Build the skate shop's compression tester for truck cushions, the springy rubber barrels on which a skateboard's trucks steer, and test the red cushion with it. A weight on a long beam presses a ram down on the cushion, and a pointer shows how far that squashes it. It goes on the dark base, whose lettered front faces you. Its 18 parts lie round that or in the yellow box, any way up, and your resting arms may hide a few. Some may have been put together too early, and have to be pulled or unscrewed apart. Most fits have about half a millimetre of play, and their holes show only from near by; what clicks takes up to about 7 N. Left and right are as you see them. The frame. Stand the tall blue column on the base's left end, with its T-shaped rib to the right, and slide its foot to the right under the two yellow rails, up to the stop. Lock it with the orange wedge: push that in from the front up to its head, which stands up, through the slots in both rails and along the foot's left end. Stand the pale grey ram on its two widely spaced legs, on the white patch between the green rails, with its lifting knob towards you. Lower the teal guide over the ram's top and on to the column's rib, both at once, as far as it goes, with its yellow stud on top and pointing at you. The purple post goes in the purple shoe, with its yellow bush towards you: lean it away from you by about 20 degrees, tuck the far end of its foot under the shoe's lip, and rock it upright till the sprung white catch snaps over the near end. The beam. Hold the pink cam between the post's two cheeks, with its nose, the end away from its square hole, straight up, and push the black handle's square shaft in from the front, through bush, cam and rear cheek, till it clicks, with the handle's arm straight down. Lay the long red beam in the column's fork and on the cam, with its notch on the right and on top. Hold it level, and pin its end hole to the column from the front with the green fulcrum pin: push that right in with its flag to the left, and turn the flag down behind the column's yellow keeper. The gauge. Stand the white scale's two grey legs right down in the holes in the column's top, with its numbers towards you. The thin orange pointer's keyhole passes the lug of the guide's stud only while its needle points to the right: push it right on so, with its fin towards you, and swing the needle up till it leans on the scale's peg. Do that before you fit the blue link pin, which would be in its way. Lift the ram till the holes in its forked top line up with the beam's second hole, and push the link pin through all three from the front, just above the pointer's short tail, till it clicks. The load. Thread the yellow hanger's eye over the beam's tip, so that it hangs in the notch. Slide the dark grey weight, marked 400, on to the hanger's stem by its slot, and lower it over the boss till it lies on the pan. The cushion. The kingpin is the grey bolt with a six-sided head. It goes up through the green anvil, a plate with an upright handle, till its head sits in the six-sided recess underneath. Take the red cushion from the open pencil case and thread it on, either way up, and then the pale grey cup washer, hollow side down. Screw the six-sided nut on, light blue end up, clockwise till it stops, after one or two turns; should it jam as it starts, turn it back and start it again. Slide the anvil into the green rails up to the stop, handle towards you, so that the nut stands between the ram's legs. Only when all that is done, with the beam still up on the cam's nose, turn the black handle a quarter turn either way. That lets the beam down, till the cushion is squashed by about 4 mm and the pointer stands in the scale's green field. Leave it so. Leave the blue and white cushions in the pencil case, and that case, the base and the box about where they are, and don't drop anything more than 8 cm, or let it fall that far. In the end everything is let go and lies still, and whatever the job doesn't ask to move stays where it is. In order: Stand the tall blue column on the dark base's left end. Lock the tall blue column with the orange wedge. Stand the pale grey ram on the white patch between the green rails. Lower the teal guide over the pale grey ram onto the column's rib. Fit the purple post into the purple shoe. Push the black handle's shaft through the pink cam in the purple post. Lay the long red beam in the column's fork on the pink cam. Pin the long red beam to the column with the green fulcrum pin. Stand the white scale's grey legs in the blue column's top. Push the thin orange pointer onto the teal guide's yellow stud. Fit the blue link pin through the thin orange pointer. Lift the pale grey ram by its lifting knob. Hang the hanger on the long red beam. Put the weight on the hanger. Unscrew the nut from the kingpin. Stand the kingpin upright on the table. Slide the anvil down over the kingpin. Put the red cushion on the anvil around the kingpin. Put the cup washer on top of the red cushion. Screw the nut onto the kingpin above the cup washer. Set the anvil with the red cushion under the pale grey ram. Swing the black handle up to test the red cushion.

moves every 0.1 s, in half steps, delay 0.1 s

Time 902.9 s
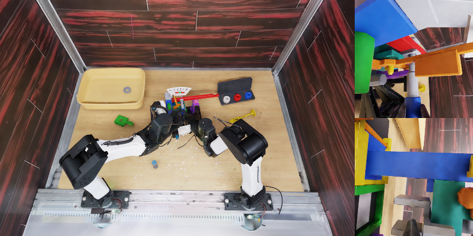C562 R503726380446517582493401515000 L504707367555532577547412503015

L498502513
L500502511
L498502510
L500502508
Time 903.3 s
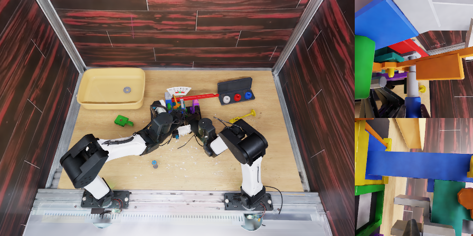C562 R503726380446517582493401515000 L504707368555532577547412503015

L498502507
L498502507
L498502507
L498502507
L500502506
L498500504
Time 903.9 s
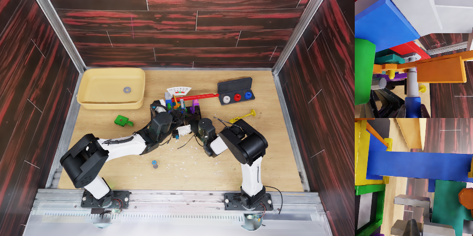C562 R503726380446517582492401515000 L504707369555532577547412503015

hold
hold
hold
hold
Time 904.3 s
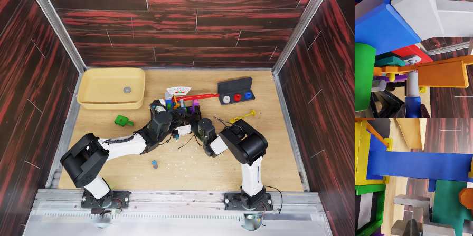C562 R503726379446517582492402515000 L504707369555532577547412503015

R504500496
R509502489
R513504482
R515504478
R514500479
R511498482
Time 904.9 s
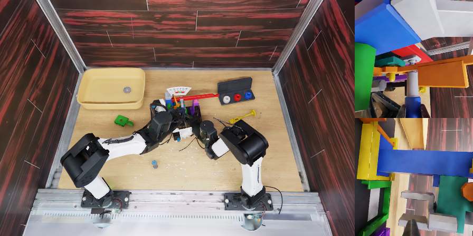C562 R505728377446518582492402516000 L504707369555532577547412503015

R509498486
R509500486
R509502486
R509500486
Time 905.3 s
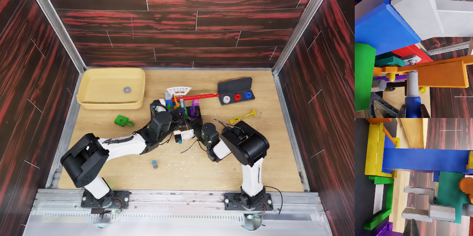C562 R506728374446517582492402516000 L504707369555532577547412503015

R506500492
R503498494
hold
hold
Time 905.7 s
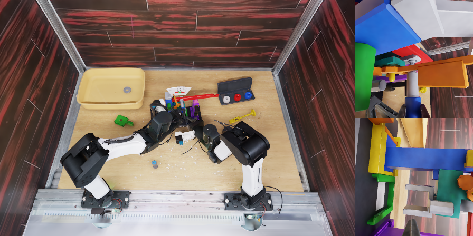C562 R507728373446517582493401515000 L504707369555532577547412503015

L500500506498500504507
L497500511500498506500
L497500514500498508500
L496500520499498514500
